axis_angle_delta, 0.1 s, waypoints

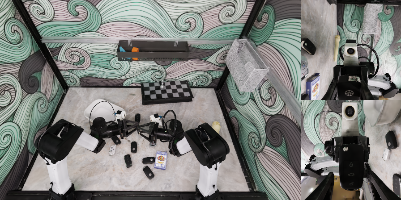R 294 -13 152, 18 98 -2, -2 -1 -100, 51. L 321 11 151, 25 -97 -1, 2 0 100, 32. Camera -127 -63 887, 65 0 -76, 1 -100 0

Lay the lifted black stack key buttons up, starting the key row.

right position: 0.2 0.1 -0.1; rotation: -0.43 -0.21 -0.88 0.7; gripper: 1.0
left gripper: 0.0
